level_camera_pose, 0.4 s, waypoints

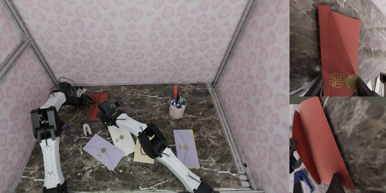R -276 902 569, -53 71 47, 64 70 -33, 0. L -358 886 654, 62 71 32, 75 -67 3, 55. Camera 917, 0 78 63, 100 0 0
R431726392447571547564570467000 L411721414562571532575433503055

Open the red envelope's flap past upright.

R433729391450574545566566464000 L412721414568567531569428503055
